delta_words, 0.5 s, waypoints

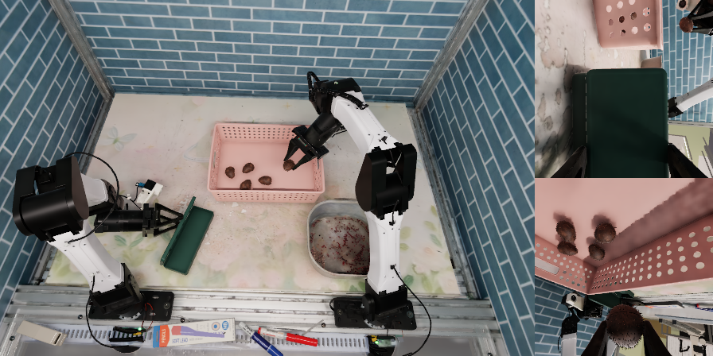R 85 727 501, -55 80 -25, 66 22 -72, 30. L -227 820 365, 95 29 15, 31 -95 -11, 68. Camera 877, 2 85 53, 100 -2 0

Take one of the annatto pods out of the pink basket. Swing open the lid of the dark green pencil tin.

R left 1 up 10 tipaway 1 tipleft 1 close 11 L left 1 up 3 near 2 tipnear 1 tipright 2 close 5
